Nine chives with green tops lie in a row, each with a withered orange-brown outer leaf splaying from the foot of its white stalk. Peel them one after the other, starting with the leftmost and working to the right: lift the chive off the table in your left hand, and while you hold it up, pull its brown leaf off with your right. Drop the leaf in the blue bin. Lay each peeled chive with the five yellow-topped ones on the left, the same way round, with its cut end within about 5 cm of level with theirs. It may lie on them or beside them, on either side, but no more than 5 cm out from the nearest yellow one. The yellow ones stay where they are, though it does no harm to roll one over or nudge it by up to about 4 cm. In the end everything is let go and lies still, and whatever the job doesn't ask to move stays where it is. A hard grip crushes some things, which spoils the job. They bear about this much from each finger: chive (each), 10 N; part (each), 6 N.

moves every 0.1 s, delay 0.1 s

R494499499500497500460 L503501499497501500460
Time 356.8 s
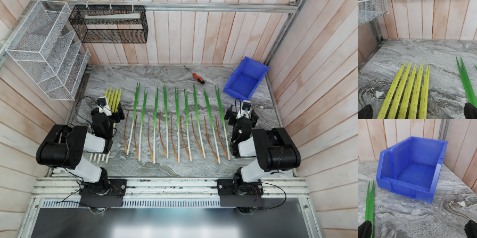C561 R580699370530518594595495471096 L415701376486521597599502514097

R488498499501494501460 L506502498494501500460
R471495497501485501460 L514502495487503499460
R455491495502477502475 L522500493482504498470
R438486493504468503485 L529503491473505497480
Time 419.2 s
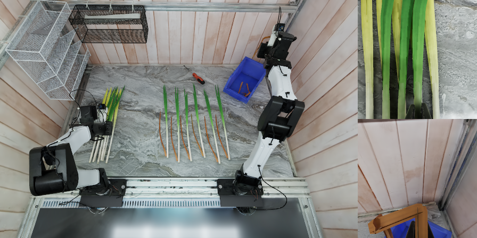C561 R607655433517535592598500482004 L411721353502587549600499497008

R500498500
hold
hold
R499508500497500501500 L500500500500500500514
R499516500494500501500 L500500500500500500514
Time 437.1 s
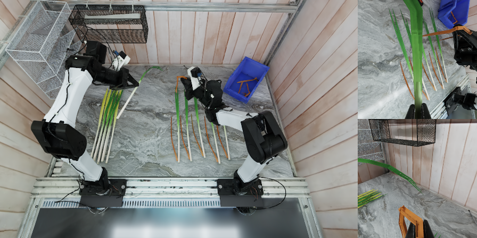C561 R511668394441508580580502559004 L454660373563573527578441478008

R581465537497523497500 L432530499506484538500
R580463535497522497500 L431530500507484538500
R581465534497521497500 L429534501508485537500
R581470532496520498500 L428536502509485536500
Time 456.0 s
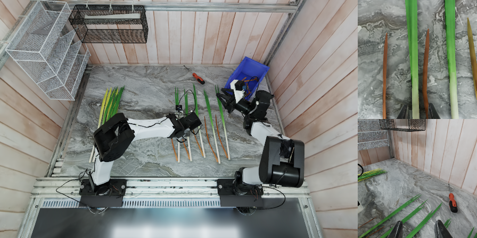C561 R546673374427511568568502573031 L503720352502586550600497501022

L493522498498500505500
L493522498498500505500
L493519498498500504500
L495511499499500503500
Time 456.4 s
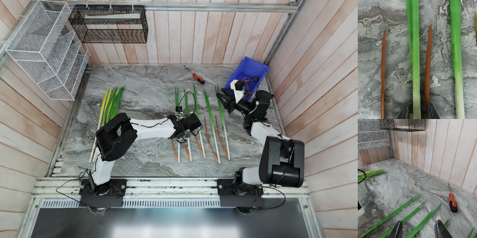C561 R546673374427511568568502573031 L502723352500587549600499501022

L495509499
L495508499
L495509499
L495508499
L495508499
L495508499
L495508499
L495508499
L495508499
L495508499
L497500499
L499492500
L498492497
L496492495
L497493494
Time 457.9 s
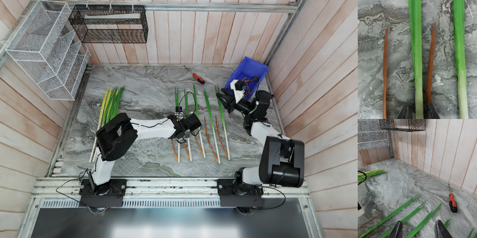C561 R546673374427511568568502573031 L501723351499587549600501501022

L496494493
L496494494
L495494495
L495494495
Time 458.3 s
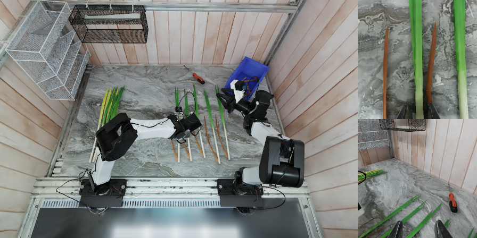C561 R546673374427511568568502573031 L501723351499587549600500501022

L495494495
L495494495
L496494495
L497494496
L499494498
L502494500
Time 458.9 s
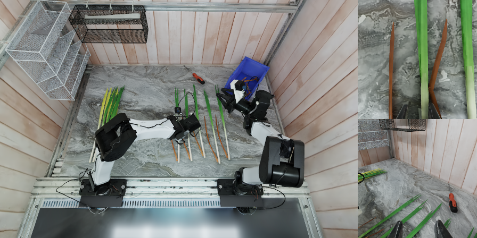C561 R546673374427511568568502573031 L499723350497588548600503501022

L503495502
L503496502
L504496503
L504497503
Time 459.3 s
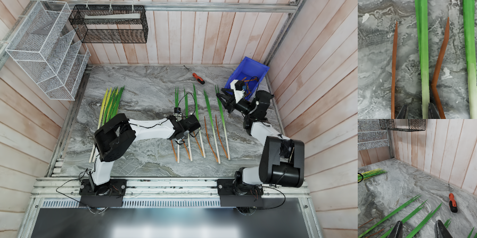C561 R546673374427511568568502573031 L499723350497588548600503501022

L504497503
L504497502
L504497502
L503498502
L503498502
L502498502
L501499501
hold
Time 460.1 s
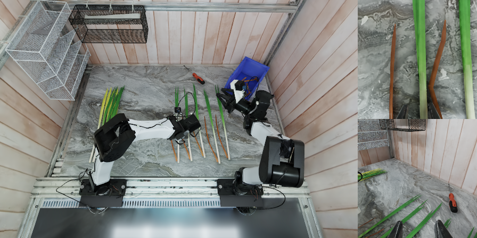C561 R546673374427511568568502573031 L500722350498587549600502501022

hold
L501501499
L501503498
L500505497
L500507497
L498509497
L497512497
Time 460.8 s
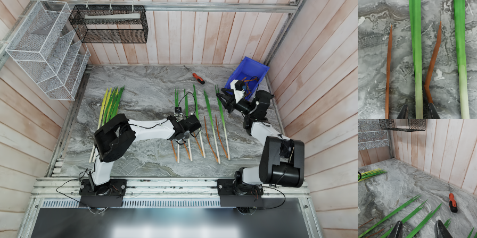C561 R546673374427511568568502573031 L501722350499587549600500501022

L495514496
L494516496
L494516495498500503500
L494516495498500503500
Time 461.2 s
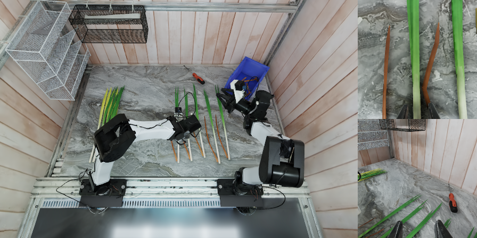C561 R546673374427511568568502573031 L501722350500587550600499501022

L494515495498500503500
L494515495498501503500
L493515495498501504500
L493515495497501504500
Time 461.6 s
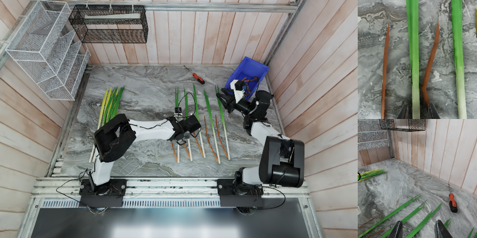C561 R546673374427511568568502573031 L501723350501586550600498501022

L495512496498501503500
L496511496498501503500
L496511497498500503500
L496511497497500503500
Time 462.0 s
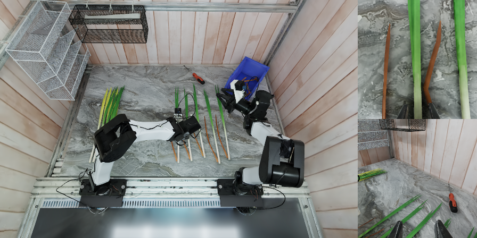C561 R546673374427511568568502573031 L501723350500586551600499501022

L496511497497500502500
L496510497497500502500
L496510496497500502500
L496510496497500502500
L496510496497500502500
L496510496497500502500
L497510496497500502500
L496510496497500502500
L496510496497500502500
L496510496497500502500
L499500498497501502500
L501490500497501502500
L499490493497500502500
L499490486
L497492481
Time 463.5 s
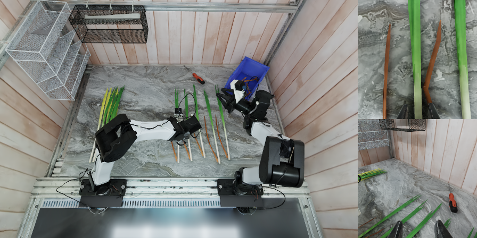C561 R546673374427511568568502573032 L501723350499586550600500502022

L495493477
L495493479
L498490486
L500487493498500497500
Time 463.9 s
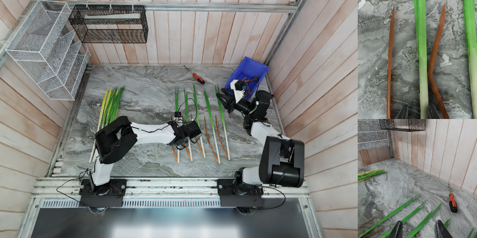C561 R546673374427511568568502573032 L500725345497586550600503501022

L500487495498500497500
L500487495498500497500
L500487495498500497500
L501487496
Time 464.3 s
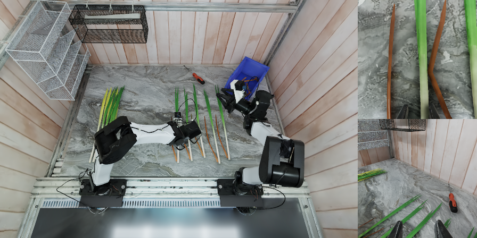C561 R546673374427511568568502573032 L499725344497588548600503501022

L503488500
L504491502502500498500
L505494503502500498500
L505495503
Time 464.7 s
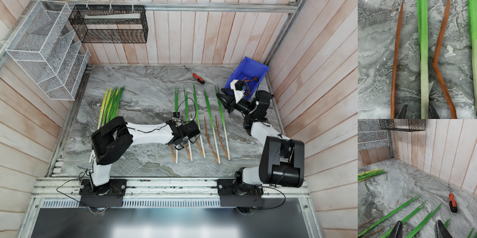C561 R546673374427511568568502573032 L498723343497588547600503501022

L504496504
L504496504
L504496504
L504496504
L504496504
L503496503
L502498502
hold
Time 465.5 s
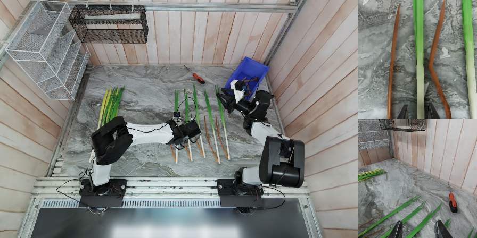C561 R546673374427511568568502573032 L499722343498588548600501501022

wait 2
L499503501
L499506502
L499510502
L497515501
L496516500
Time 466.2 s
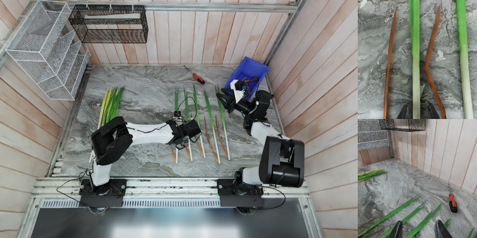C561 R546673374427511568568502573032 L501722344501587549600499501022

L493518499499500503500
L491519498499500504500
L490520497498500505500
L489519497498500505500
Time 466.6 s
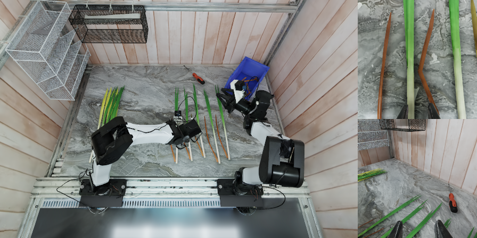C561 R546673374427511568568502573032 L502722345502586550600497501022

L490518497498500505500
L489518497498500505500
L489518496497500506500
L490516497497500505500
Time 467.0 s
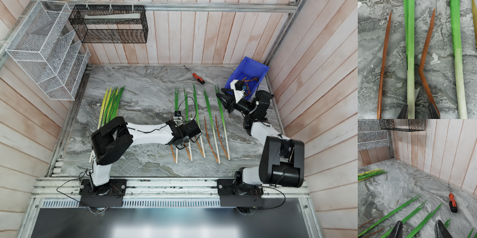C561 R546673374427511568568502573032 L501723345502587550600498501022

L493512497498500504500
L495507497499500503500
L497504499
L497504499
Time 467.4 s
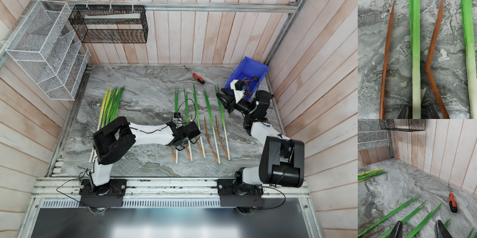C561 R546673374427511568568502573032 L500725344500587549600500501022

L497504499
L498504498
L498504498
L498504498
L498504498
L498503498
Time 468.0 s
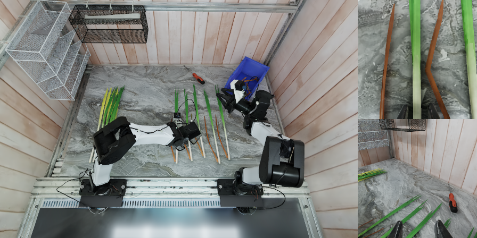C561 R546673374427511568568502573032 L500725344499587550600500501022

L498503498
L498503499
L499503499
L499503499
L499503499
L499503499
L499503499
L499503499
L499503499
L499503499
L499503499
L499503499499500500487
L499503499499500500487
L499503498498500500493
L500503498
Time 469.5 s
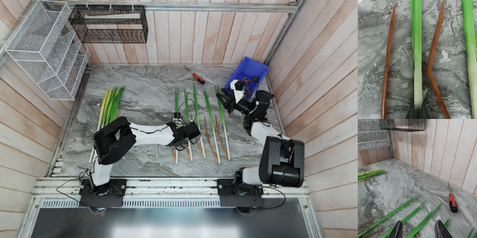C561 R546673374427511568568502573032 L500725345499586551600501501008

L500503498
L500503498
L501498498498501498500
L501493498498501497500
L501478498497503494500
L501464498496504491500
R496500499500499501500 L501441498495507486500
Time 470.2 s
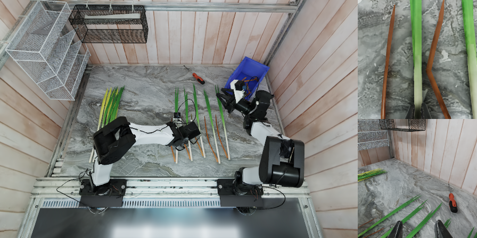C561 R546673374427511568568502573032 L499725344500588548600500500008

R491501497500497501500 L504418500496508481500
R479504494500493501500 L504398508498511473500
R469507492500490502500 L503390513498513468500
R454511488500485503500 L497392521498516463500
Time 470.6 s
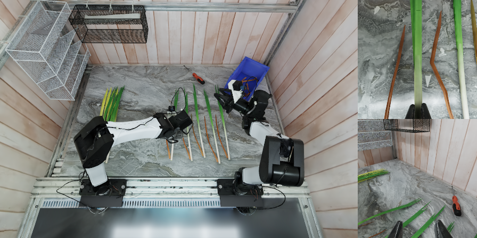C561 R541673373423510564564500577032 L494707345516591538599485495008

R444512484500481503500 L493397525498519460500
R434514480500478504500 L489404525498522458500
R429513477501476504500 L489406525499524456500
R428511478502475505500 L491406523501526455500
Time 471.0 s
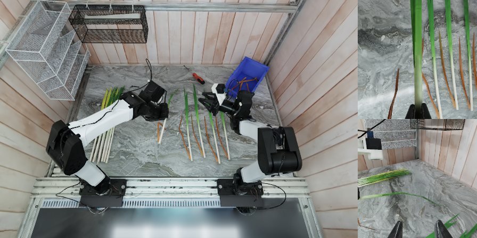C561 R519679368411509544544503590032 L484687357547584525588453494008

R429506480503475506500 L491404521503527454500
R440502484504478506500 L495412515504526458500
R449500485503481505500 L497423510504524463500
R466498489503487504500 L502437499505520470500
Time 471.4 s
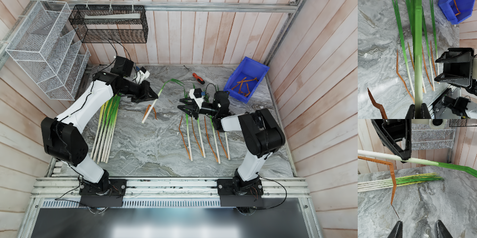C561 R497683364402505520520503598032 L476670369577562512564424489008

R478498491502491503500 L505443494507516476500
R490499494500495502500 L507451490509512483500
R497501497499497501500 L508456492511508487500
R499501498 L506461494512506490500
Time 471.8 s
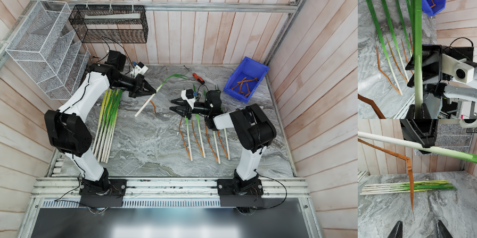C561 R491682362401502513513500599032 L477665368586551502551415486008

R500502498 L505464496511504492500
R500503498 L504465497511504493500
R500503498 L504466498511503494500
R500503499 L503468498511503494500
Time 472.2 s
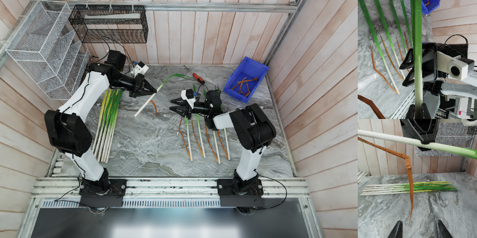C561 R491682362401501512512500599032 L477662368588548501547413484008

R500502499 L502476498509502496500
L501482498507501497500
L500488499505500499500
L500494501
